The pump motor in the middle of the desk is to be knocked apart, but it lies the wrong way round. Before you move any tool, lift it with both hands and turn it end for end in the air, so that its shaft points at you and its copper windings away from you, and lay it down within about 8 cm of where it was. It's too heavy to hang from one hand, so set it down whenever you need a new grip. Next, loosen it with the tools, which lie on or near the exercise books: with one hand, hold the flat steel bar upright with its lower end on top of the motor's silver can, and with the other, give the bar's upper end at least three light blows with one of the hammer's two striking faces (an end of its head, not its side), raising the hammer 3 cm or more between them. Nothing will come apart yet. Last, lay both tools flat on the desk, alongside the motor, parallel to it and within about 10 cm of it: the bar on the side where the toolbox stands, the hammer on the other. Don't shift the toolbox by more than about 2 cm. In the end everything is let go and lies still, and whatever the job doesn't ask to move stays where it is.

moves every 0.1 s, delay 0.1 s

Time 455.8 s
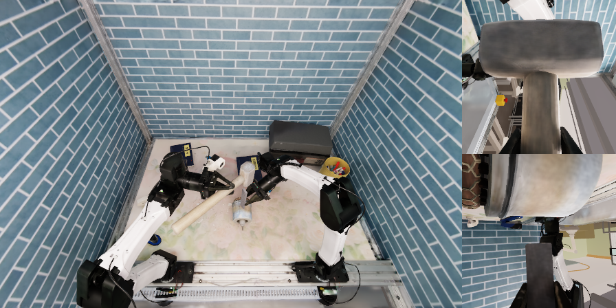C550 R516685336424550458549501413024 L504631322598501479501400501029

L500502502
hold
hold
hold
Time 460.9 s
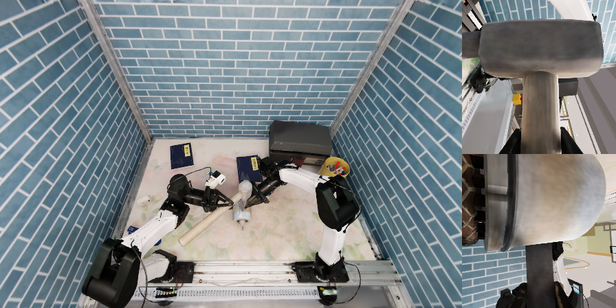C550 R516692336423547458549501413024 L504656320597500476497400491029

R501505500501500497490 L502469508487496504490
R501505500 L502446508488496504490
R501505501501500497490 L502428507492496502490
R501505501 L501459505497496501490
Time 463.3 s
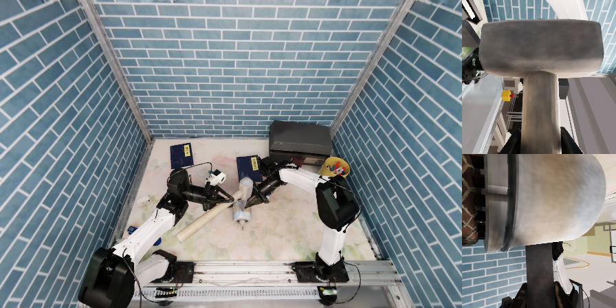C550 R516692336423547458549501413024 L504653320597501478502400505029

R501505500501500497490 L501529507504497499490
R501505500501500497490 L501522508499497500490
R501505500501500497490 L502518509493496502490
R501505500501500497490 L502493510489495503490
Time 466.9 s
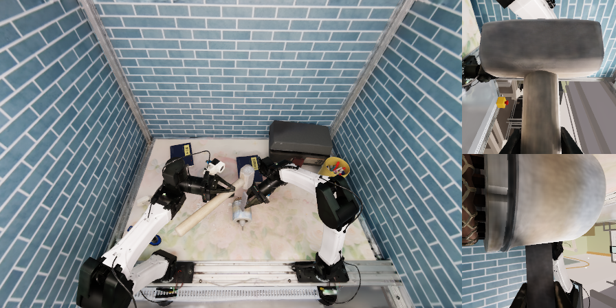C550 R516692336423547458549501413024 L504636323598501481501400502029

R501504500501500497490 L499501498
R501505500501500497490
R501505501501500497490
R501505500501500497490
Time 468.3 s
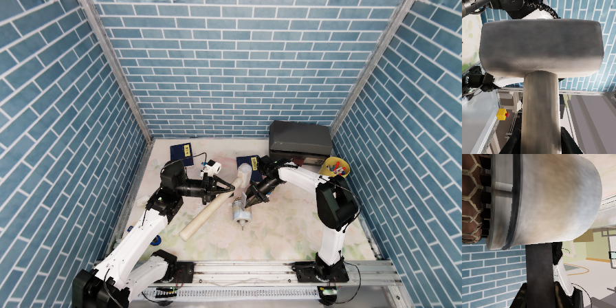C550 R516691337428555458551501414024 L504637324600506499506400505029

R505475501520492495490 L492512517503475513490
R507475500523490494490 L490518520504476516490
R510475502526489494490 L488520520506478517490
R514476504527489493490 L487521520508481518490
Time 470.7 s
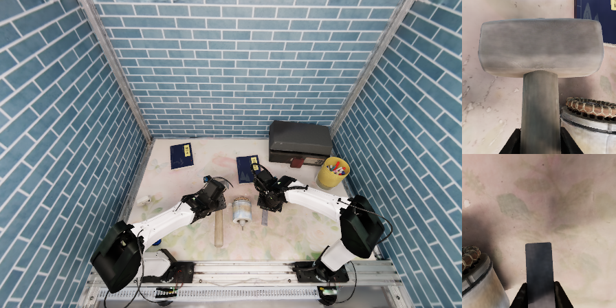C550 R544709341499598522597506478024 L491704346523583551595469508029

R491490517522489500490 L490514517514499519490
R488486518520491502490 L488509515513499517490
R486484517518492504490 L487507514512498515490
R486485515516493504490 L486506512512498515490
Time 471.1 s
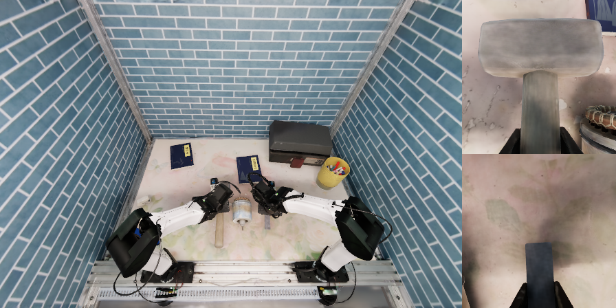C550 R546715342505594535599499488024 L492709348515582555598482502029

R486485512514494504490 L485507510510497514490
R486484512513494505490 L484506508510497514490
R486484511511495506490 L484504508509496512490
R487485510510496505490 L483503508509496512490
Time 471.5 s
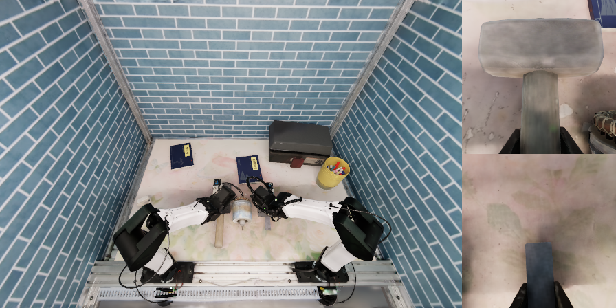C550 R546717343506591542600496493024 L492712349511582557599488499029

R486485510510496505490 L483503507509496513490
R485486509509496505490 L482503507509496513490
R486486508508496505490 L482502506508496512490
R486485508506497506490 L482499506508495510490
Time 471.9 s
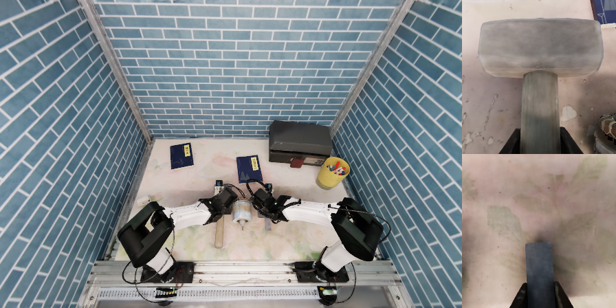C550 R546718344507588546600494496024 L492714349508581558600492497029

R486484507505498506490 L481497506508495509490
R486484507505498507490 L481497506508495509490
R487484506504498507490 L481497506507495509490
R487484506504498507490 L481498505507494509490
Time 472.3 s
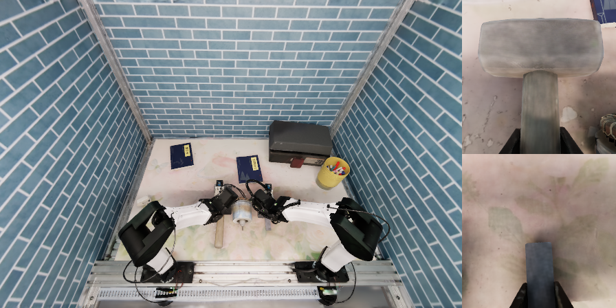C550 R546718344507588548600494497024 L492714350508581559600493496029

R488484505503499506490 L482498505507494509490
R489485504503499506490 L484497505506495507490
R490487504502499505490 L488496505505496505490
R492490504502500504490 L492495505504497504490
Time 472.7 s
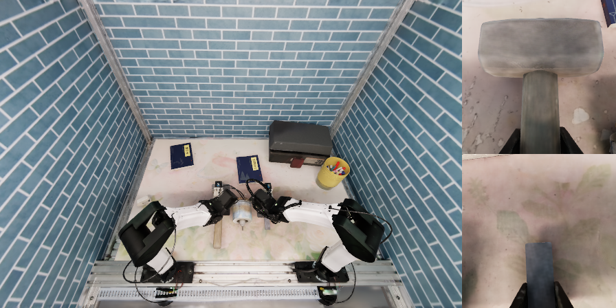C550 R544715345504586550600497497024 L489715350502579561600498499029

R495495502 L494495505504497503490
R498499500 L496496504503498502490
L498497502
L500498501
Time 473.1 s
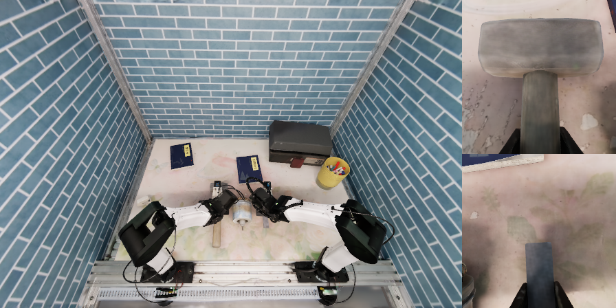C550 R543714346502586551600499498024 L488714351499577564600501501029

hold
hold
R498506498500502500490 L507505502499502499490
R496512496500504500490 L512510503499504500490
R495516496500506500490 L515513504498505500490
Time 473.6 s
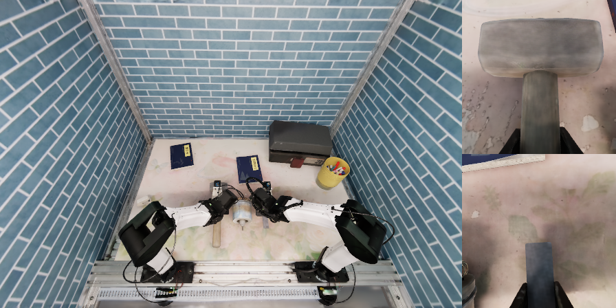C550 R542714345500586551600501498024 L488715351499577564600501501029

R498519497500507499490 L516514504498506500490
R502516499500506498490 L514508504498505499490
R505514501501505498490 L514505504499504497490
R506513502501504497490 L514505504500503496490
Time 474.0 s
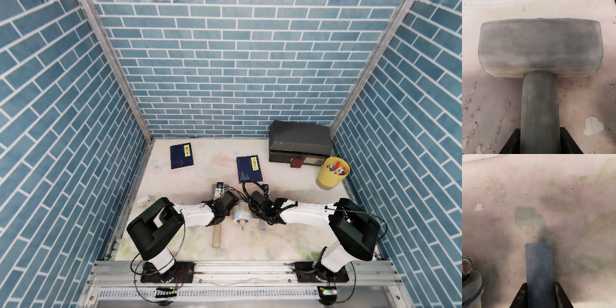C550 R539717344500586551600503495024 L489719351498578563600505498029

R507516501501503497490 L513507504499503496490
R509519499500503496490 L512510502498503497490
R509519498500503496490 L510511501498503497490
R510519498499503495490 L509511500498503497490
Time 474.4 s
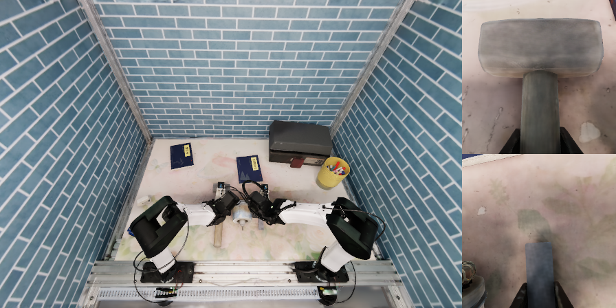C550 R538719345500586551600504494024 L490720353499577564600504497029

R510516498499502495490 L509508499498503497490
R511514498499502495490 L508508499498502497490
R511512498500502495490 L507507499498502497490
R511512497499502495490 L507507499498502497490
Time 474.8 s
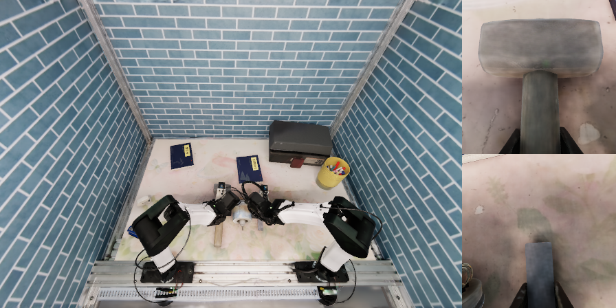C550 R538719345499586552600504494024 L491721353500577564600504496029

R512513497499502495490 L507506499498502497490
R512513497499502495490 L507506499498502497490
R511511497499502495490 L506506499498501497490
R507506499500502497490 L505504499
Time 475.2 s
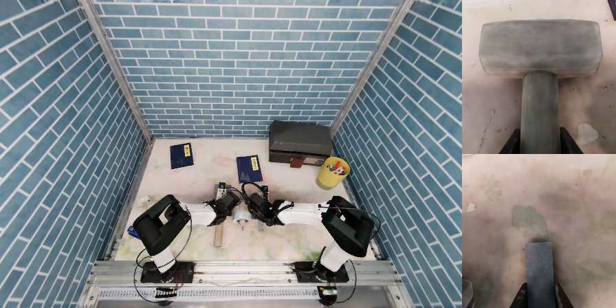C550 R540722344503586551600501493024 L492722353501577563600503494029

R503502500 L503503499
R503502500 L502503498
R503502500 L502503498
R503502500 L501503498
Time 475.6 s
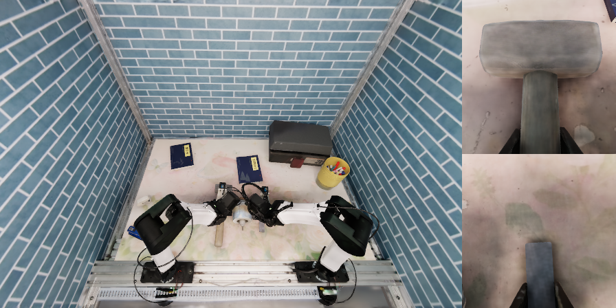C550 R540722344503586551600501492024 L493722353502577564600501495029

R503502500 L500502498
R502502500 L500502498
R502502500 L499502497
R502502500 L500502497
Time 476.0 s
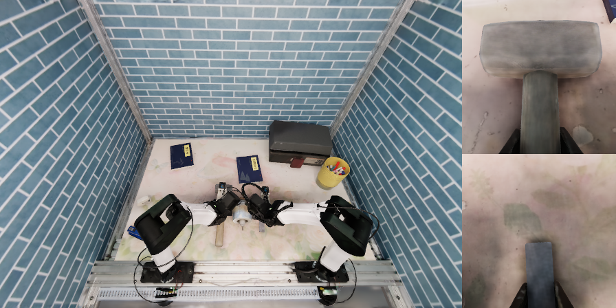C550 R541722344504586551600501492024 L493722353503577564600501495029

R502502500 L499502497
R502502500 L500502498
L500502498
L500502498
L500502498
L499502498
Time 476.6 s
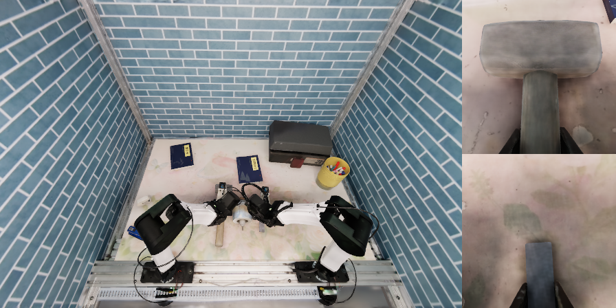C550 R541722344504586552600501492024 L493722353503577564600500495029

L499502498
L499502498
L500502497
R500501499499499499521 L499502497499501501519
R500501499499499499521 L499502498499501501519
R500501499499499499517 L499502498499501502516
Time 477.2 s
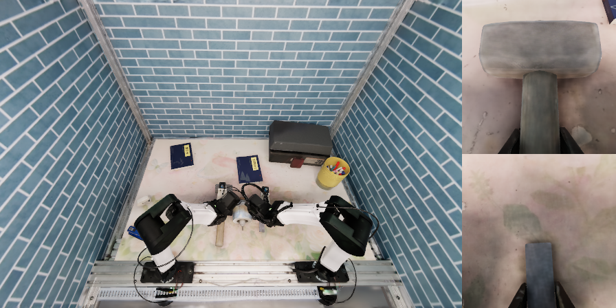C550 R541722345505585553600499491043 L494720355504576565600498495046

R498500497 L493508492497501504500
R498500496497498501500 L492509491496501504500
R498500497497498501500 L492509491496501504500
R498498496497498501500 L492508491497501504500
R498497496497499501500 L492506491497501504500
R499485492497499501500 L491494487497501504500
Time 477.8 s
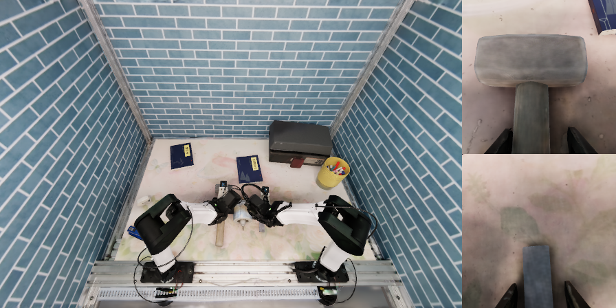C550 R541722345506585553600499491043 L494720354505576564600498495047

R500473489497499501500 L491480485498500503500
R507455484 L484463481
R512441483 L474455479498499503500
R515443483 L469462479497498504500
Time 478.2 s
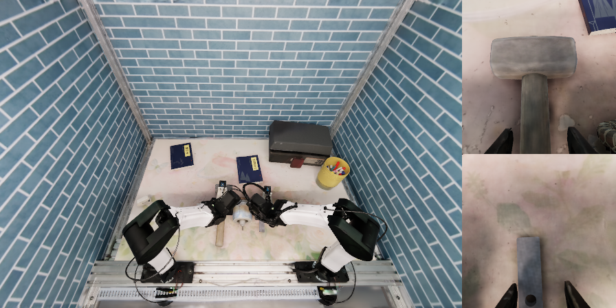C550 R544713341505586551600499492043 L493709350507575566600496493047

R517453483 L469473480496498505500
R512474487 L477491485495499507500
R507488491 L483501490495499507500
R501493495 L488505495496499505500
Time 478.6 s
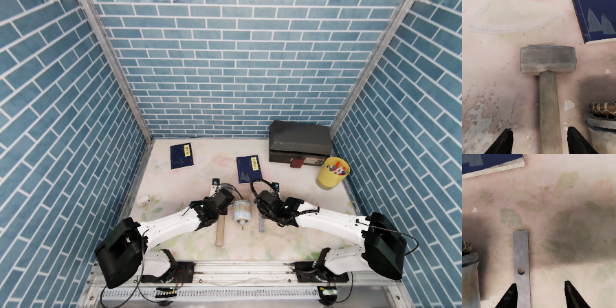C550 R549704338506586551600498492043 L487701345506576565600498493047

R498492498 L492504498497499504500
R496491499501500503500 L493502500498499503500
R495491500501500503500 L494502500498499503500
R494491501501500504500 L495501501
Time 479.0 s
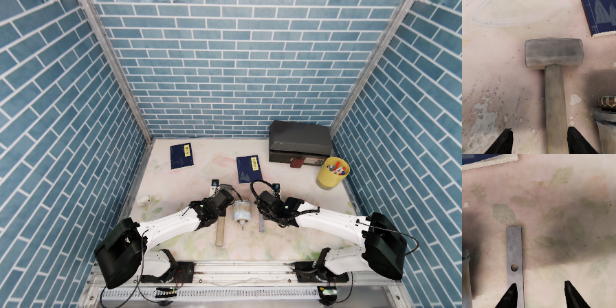C550 R549704337507586550600497492043 L486702345504578563600500493047

R495492501501500503500 L498500501
R497496501
R499499500
hold
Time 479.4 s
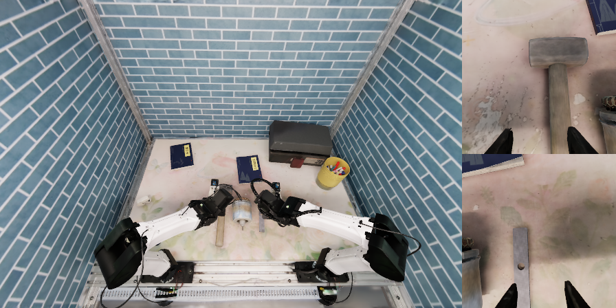C550 R548702337504586551600500492043 L485702345504578563600501494047

hold
hold
hold
hold
hold
